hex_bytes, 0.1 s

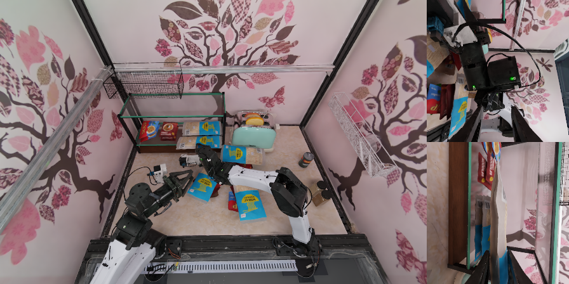R -80 675 527, -39 27 88, -3 -96 28, 24. L -95 573 311, 72 8 69, 6 -100 6, 36. Camera 883, -1 77 64, 100 1 0

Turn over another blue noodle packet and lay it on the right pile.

7E2831867803816802C328008008008008008009A7
